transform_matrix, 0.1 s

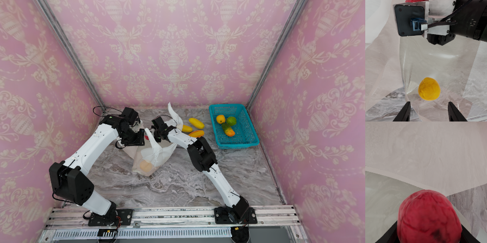R 466 161 35, 38 61 -69, 90 -8 43, 61. L 312 183 178, 18 -17 -97, -9 -98 16, 45. Camera -110 -45 880, 63 -1 -77, -1 -100 0
right matrix: -0.204 0.901 0.383 0.466 0.788 -0.080 0.610 0.161 0.580 0.426 -0.694 0.035; gripper: 0.061
left matrix: 0.980 -0.091 0.176 0.312 -0.060 -0.983 -0.172 0.183 0.189 0.158 -0.969 0.178; gripper: 0.045

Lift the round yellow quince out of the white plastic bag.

right matrix: -0.204 0.901 0.383 0.466 0.789 -0.081 0.609 0.161 0.580 0.426 -0.694 0.036; gripper: 0.055
left matrix: 0.990 -0.044 0.131 0.296 -0.039 -0.998 -0.046 0.184 0.132 0.041 -0.990 0.133; gripper: 0.066
